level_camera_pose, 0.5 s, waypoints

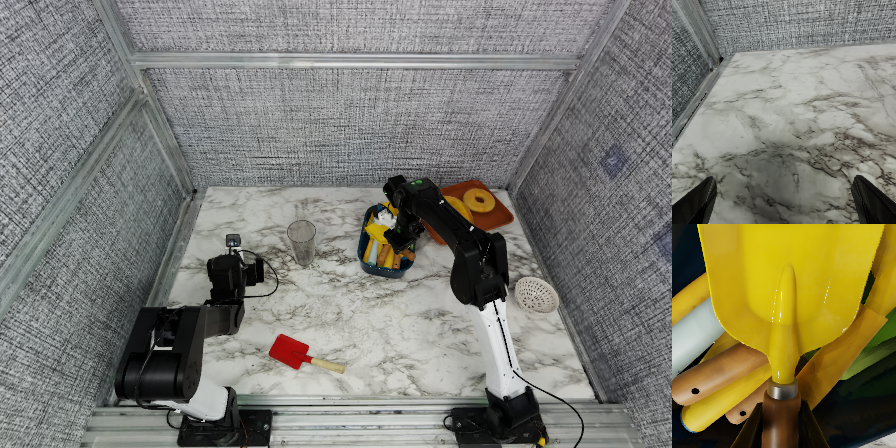R 193 818 573, 0 100 3, 78 -2 62, 22. L -264 788 516, -15 42 90, 99 11 12, 91. Camera 883, 1 78 63, 100 -1 0
R548704393500600503578498562022 L434697379485542590599511512091

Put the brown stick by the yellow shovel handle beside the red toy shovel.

R543685386499600503578498563000
